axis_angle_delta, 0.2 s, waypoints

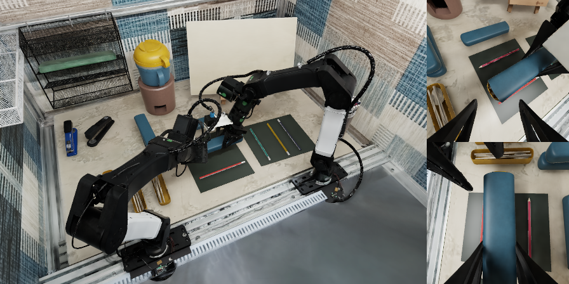R 232 -24 95, -8 54 -84, 100 5 -6, 45. L 204 94 119, 49 -43 -76, -51 -85 15, 68. Camera -382 294 851, 61 -28 -74, -42 -91 0

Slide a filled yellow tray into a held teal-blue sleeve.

right position: 2.8 0.3 -2.6; rotation: -0.15 -0.83 -0.53 7.4; gripper: 0.0
left position: -2.2 5.5 -3.2; rotation: 0.50 0.47 0.73 12.8; gripper: 6.8
